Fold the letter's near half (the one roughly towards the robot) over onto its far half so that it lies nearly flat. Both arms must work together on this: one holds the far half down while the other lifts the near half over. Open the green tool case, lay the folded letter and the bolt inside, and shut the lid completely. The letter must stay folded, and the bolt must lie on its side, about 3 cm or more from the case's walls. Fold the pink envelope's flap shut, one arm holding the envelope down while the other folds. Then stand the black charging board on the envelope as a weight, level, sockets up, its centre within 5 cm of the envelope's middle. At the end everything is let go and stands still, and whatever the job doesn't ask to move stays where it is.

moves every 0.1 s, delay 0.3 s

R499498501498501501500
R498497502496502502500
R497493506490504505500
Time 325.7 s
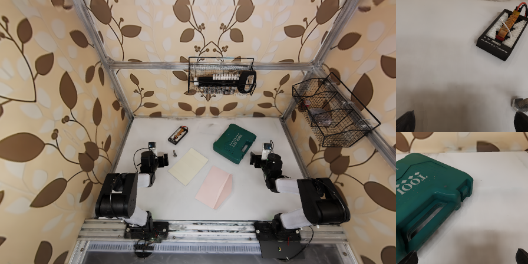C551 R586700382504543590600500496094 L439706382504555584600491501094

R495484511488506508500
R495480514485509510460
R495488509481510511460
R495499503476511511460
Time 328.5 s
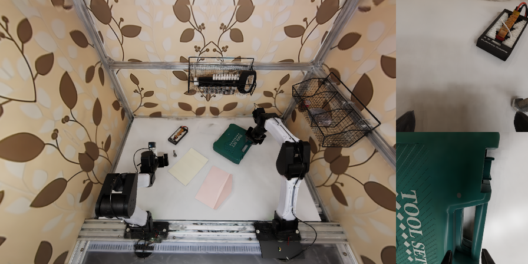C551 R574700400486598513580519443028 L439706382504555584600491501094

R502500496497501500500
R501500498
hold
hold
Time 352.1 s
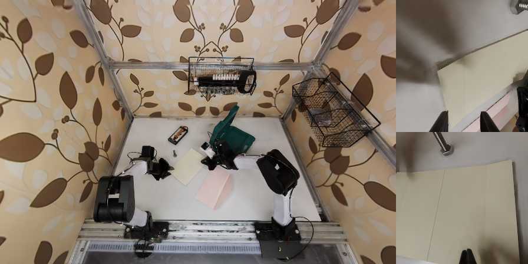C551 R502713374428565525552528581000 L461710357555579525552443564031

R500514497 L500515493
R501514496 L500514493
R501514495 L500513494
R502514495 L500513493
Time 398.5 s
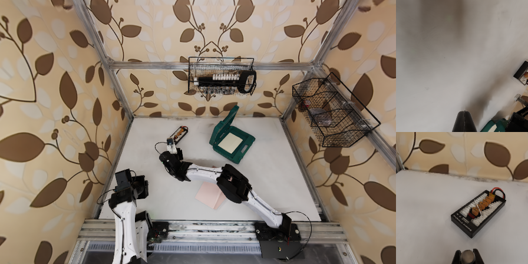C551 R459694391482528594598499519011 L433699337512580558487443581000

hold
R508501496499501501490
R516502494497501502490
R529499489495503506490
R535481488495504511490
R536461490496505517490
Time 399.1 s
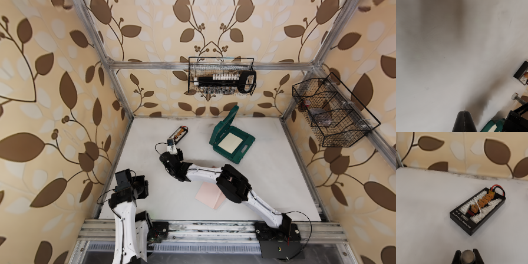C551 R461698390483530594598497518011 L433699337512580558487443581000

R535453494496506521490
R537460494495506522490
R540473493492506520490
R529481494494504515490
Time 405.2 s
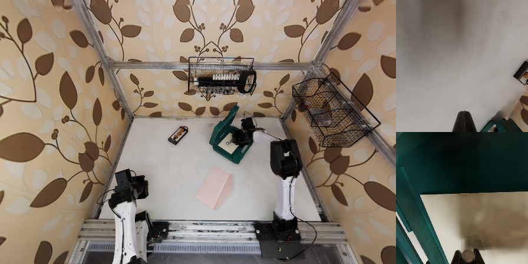C551 R554715415464584541545554429018 L433699337512580558487443581000

hold
hold
hold
R500498498
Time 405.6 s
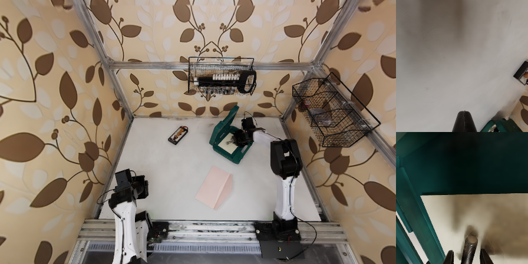C551 R554715415464584541545554429025 L433699337512580558487443581000

R501495497
R504486494
R506478492
R509463487
R511448484
R510431480505501499500
R507423477508501497500
R502422476511502495536
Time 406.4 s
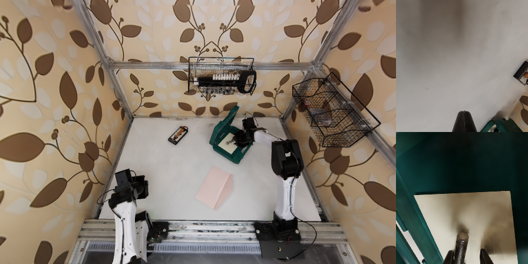C551 R556714412464585539545552427025 L433699337512580558487443581000

R499423477513503492536
R494427483516504489519
R491430489518505488500
R489436501520507487500
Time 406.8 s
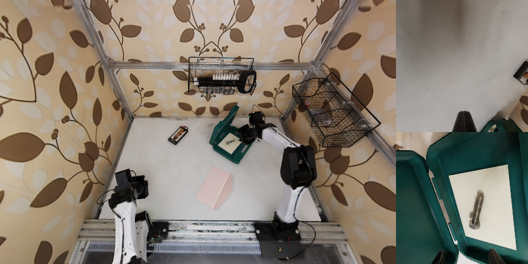C551 R558692408465581546545558432051 L433699337512580558487443581000

R489440512521509487500
R491449522521509489500
R493456525520509491500
R497467525517509494500
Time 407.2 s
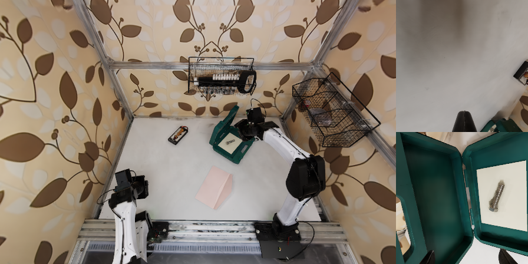C551 R552676405474576559552563442061 L433699337512580558487443581000

R498476524513508494500
R496480521511506496500
R497480516510504497500
R498479513509504498500
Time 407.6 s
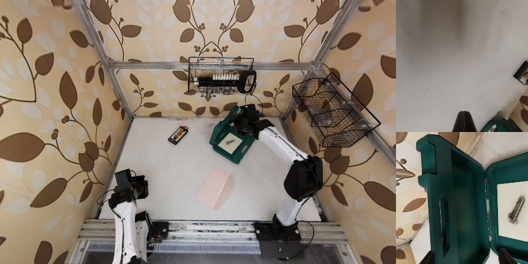C551 R549667410483569570555566449061 L433699337512580558487443581000

R498479513509503498500
R496480514509503498500
R495483514509503498500
R494483514509503498500
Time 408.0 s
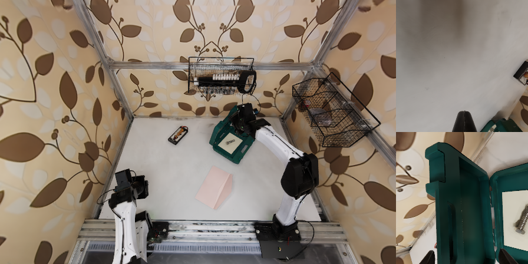C551 R548667413487566574556566450061 L433699337512580558487443581000

R495482511508502498500
R497481509507502499500
R499480507507502500500
R499480506507502500500
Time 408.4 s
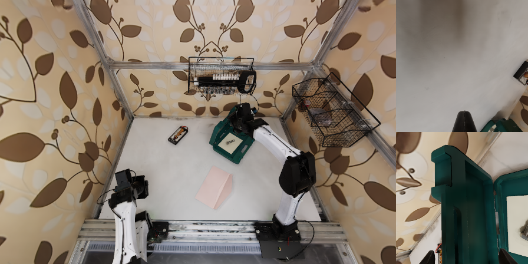C551 R547667416488565575557567452061 L433699337512580558487443581000

R499481505506502500500
R500482505506502500500
R499484504505502500500
R499488502504501500500
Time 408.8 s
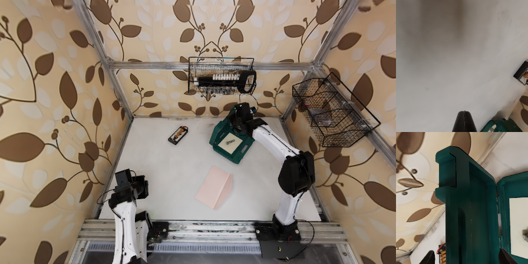C551 R546666417489564576557567453061 L433699337512580558487443581000

R500493501
R500496500
R501497499
R501497499
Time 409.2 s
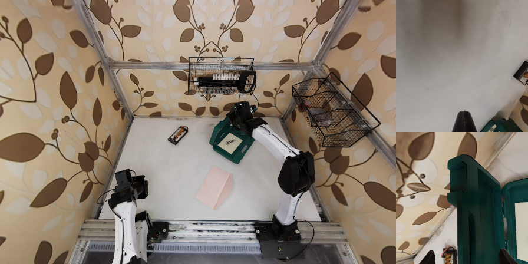C551 R546663418490560579556569455061 L433699337512580558487443581000

R500498499
R500498499
R500498499
R500498499
R500498499
R500498499
R500498499
R500498499
R500498499
R500498499
R500498499
R500498499
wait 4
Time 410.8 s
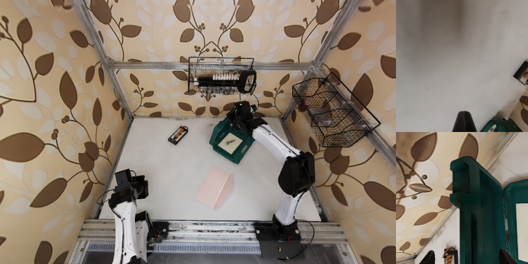C551 R546662418490560580556569455061 L433699337512580558487443581000

hold
R498504501
R496506503
R491512507
R486519510
R483525514
R482533517
R486532516497502499500
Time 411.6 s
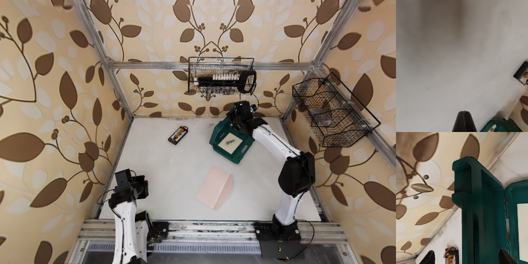C551 R545662418489559580556570456061 L433699337512580558487443581000

R490526514498503499500
R495517511499503500500
R497512509500503501500
R500512507499503500473
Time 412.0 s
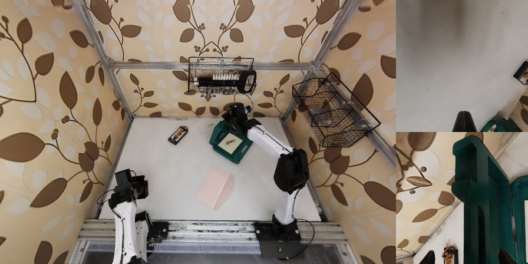C551 R540667421488560579558569457061 L433699337512580558487443581000

R501513506499503500473
R503515503498503500485
R505515502498503500500
R512516496498503500500
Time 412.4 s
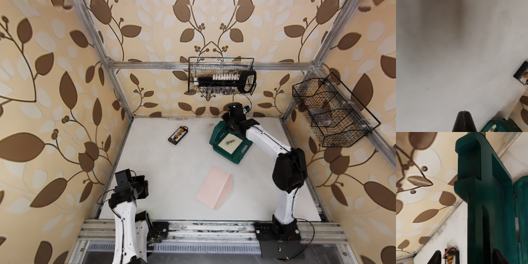C551 R539667422488559580557570457041 L433699337512580558487443581000

R519516490498503501500
R528517480499502502500
R535510478502501504500
R531508481502500504500
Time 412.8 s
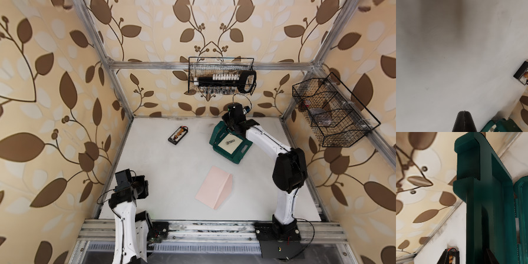C551 R540669421488559580557570457034 L433699337512580558487443581000

R526513484502498506500
R521518485502495507500
R519521485502494508500
R519524486502493509510
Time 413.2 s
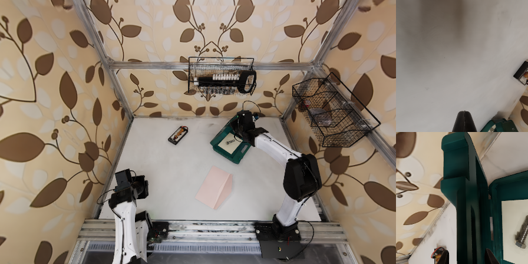C551 R551673413489559580555571455034 L433699337512580558487443581000

R516523488503492510510
R513521490504492509506
R510522492504491510516
R508522494505490510516
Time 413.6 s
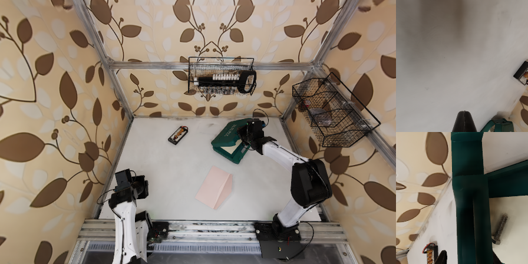C551 R560682407484560578552573455040 L433699337512580558487443581000

R506519495506491509509
R503519497506492508500
R500517500505493507500
R499518501504493506500
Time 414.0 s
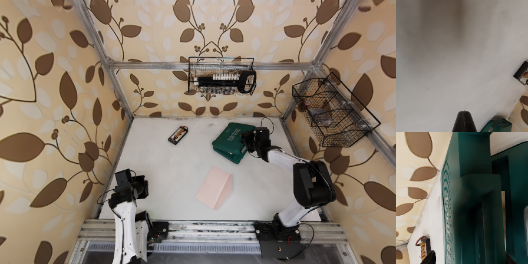C551 R566693402475560576548576456059 L433698337512580558487443581000

R499519501503495505500
R499518501503496503500
R499515501503497503500
R499514501502497502500
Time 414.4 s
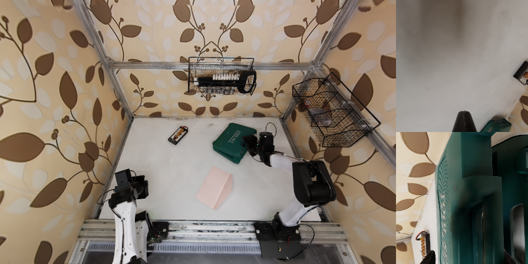C551 R568698400469556576546580460060 L433698337512580558487443581000

R500514501502497502500
R500514501501497502500
R500514501501498502500
R501514500
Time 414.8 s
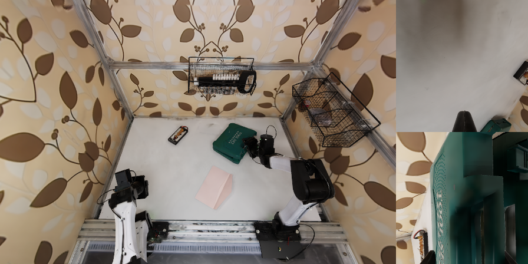C551 R569701400467555577545581462060 L433698337512580558487443581000

R500512501
R500510501
R500509501
R500509501
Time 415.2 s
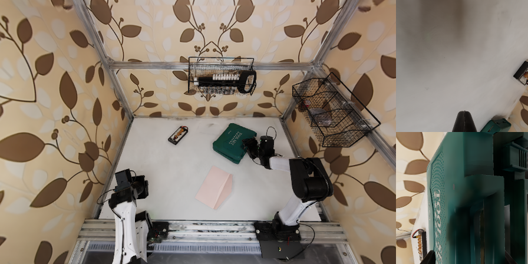C551 R569703399466554577545581462060 L433698337512580558487443581000

R500509501
R500509501
R500508500
R499508497
R500507496
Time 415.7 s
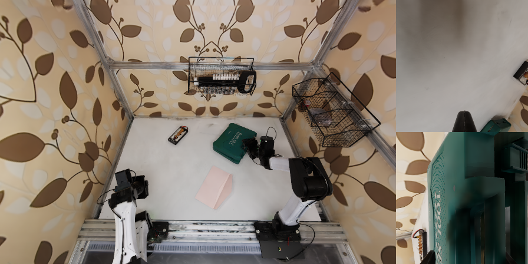C551 R569703400465553577544582464060 L433698337512580558487443581000

R500507496
R500506497
R501504498
R501504498
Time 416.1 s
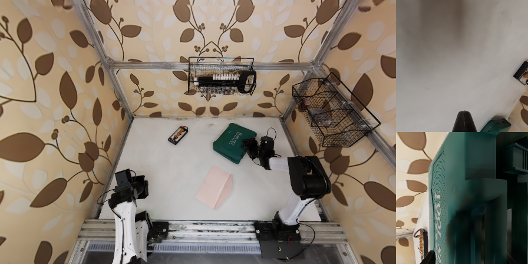C551 R569704400464552578544583465060 L433698337512580558487443581000

R501503498
R500503498
R500503498
hold
hold
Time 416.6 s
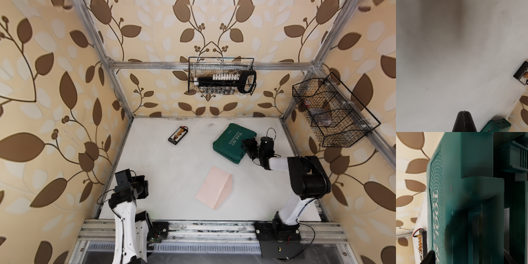C551 R569705400464553577544582464060 L433698337512580558487443581000

hold
hold
R503499498
R506498496
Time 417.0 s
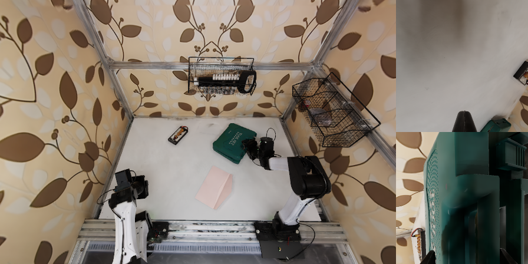C551 R569705399464554576544582463060 L433698337512580558487443581000

R513495491
R518490488501499499500
R520483485498499495460
R517478485495498491460
R507472491491496488460
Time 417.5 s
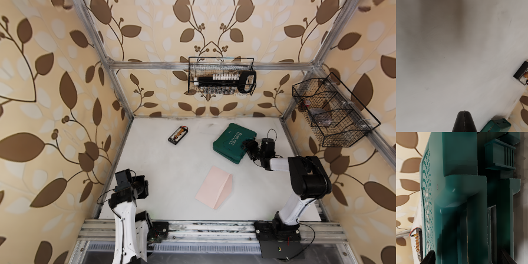C551 R571706398464554576544581462060 L433698337512580558487443581000

R501469499488495485479
R495472506485495485492
R491480505482494484500
R483494505480494486500
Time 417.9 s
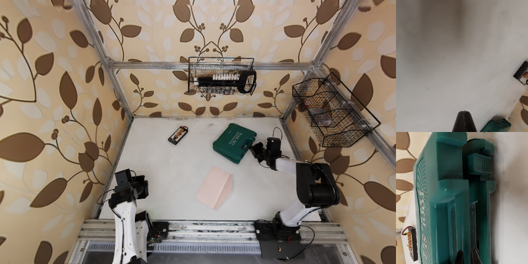C551 R576704393467561572549576458007 L433698337512580558487443581000

R480508507479495487500
R479520506479497489500
R479521506481497490500
R487519503487499492500
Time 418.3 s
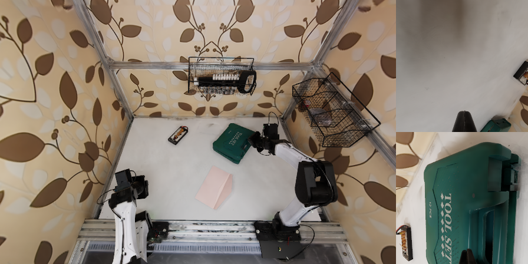C551 R572693400472574562562563453000 L433698337512580558487443581000

R494518501492500494500
R501520496496501496500
R503523495497501497500
R504529492497501497500
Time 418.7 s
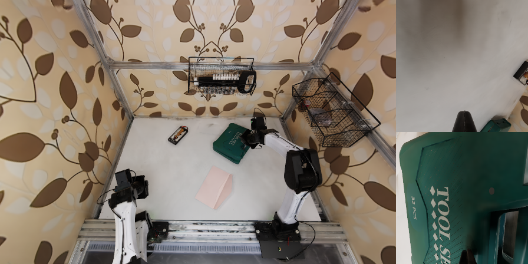C551 R565700403476585547569549447000 L433698337512580558487443581000

R505534489496501497500
R506536485494501497500
R507538482492501496500
R507538480490501496500
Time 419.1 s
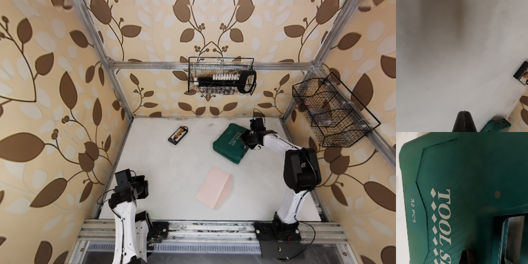C551 R564701405475583550569551449000 L433698337512580558487443581000

R506534482490501497500
R506532484491501497500
R505533482491501497500
R505536480490501496500
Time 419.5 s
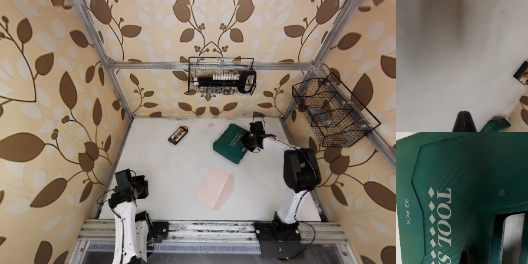C551 R564705404475582551569552450000 L433698337512580558487443581000

R506538479489501496500
R506538477487501496500
R507538477486502496500
R506538476486501496500
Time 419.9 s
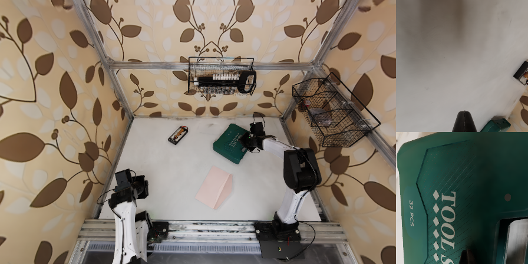C551 R564705405475580554569554452000 L433698337512580558487443581000

R506538475485501496500
R506538475485501496500
R506539475485501496500
R506538475485501496500
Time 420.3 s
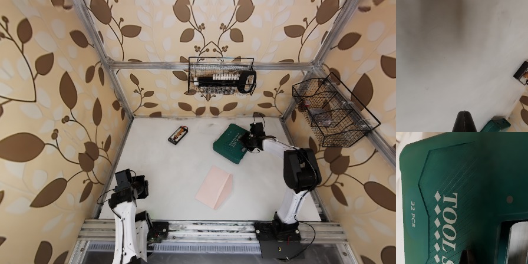C551 R564705405475579555569555453000 L433698337512580558487443581000

R506539475485501496500
R506539475485501496500
R506539475485501496500
R506538475485501496500
R506538475485501496500
R506532475485501496500 L503501500500501502500
R506525475485501496500 L506501499501503504500
R506510475485501496500 L513501498502508507500
R506494476486501496500 L518504497503511510500
R506490477487501496500 L516507496502509509500
R503479475491498495500 L517509495502510511500
R501468475496494495500 L518508495504511514500
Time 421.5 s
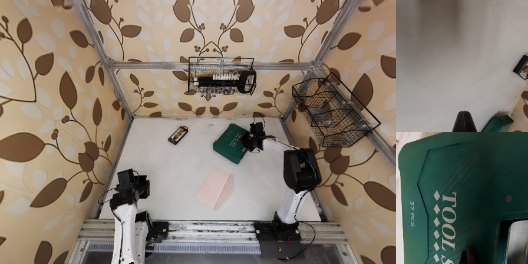C551 R564705405475581553569553451000 L436697337512579560494440580000

R497465470503488494500 L522508495505514517500
R493465469509482494500 L521507496506514518500
R489474463511478493500 L517507498507511519500
R485484461511475493500 L516506499508510519500
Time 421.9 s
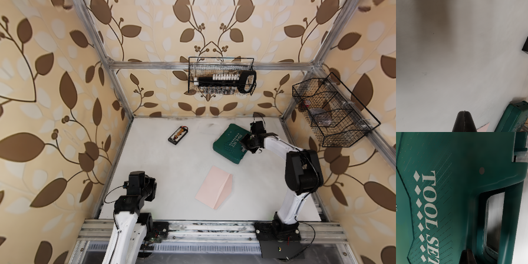C551 R565703397477587543572545448000 L445698335515578561515438577000

R484488464512473493500 L516505500509510519500
R483487466513472494500 L516505502509510519500
R483484468515472494500 L516506503509510519500
R482484469516472495500 L517505503510511519500
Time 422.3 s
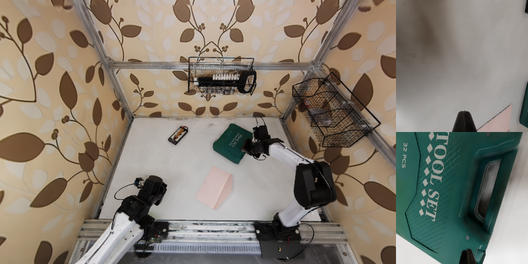C551 R564699385475586544584542466000 L456700332517577562543438566000

R481487468516472495500 L518504503511512519500
R481489468515472495500 L520503502511512518500
R481491467515472495500 L521502502511513518500
R482491467515472495500 L523500503511514517500
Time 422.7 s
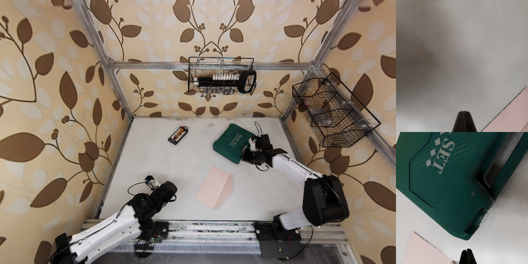C551 R560699372469584544592538493000 L464702331515576563565444552000

R482492466514472496500 L525496504512516517500
R482493466514472496500 L529493504512517516500
R482495466514472496500 L531492504512519516500
R482497464513472495500 L531492503512519516500
